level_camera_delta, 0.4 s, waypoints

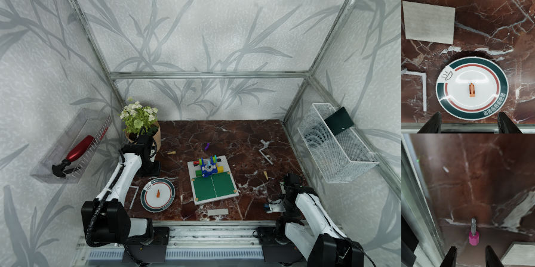R 417 870 233, 22 98 -1, -1 1 100, 30. L -243 749 370, 0 99 13, 100 -1 1, 59. Camera 902, 0 77 64, 100 1 0

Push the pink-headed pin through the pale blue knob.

R504516502502500500501 L500500499500500500501
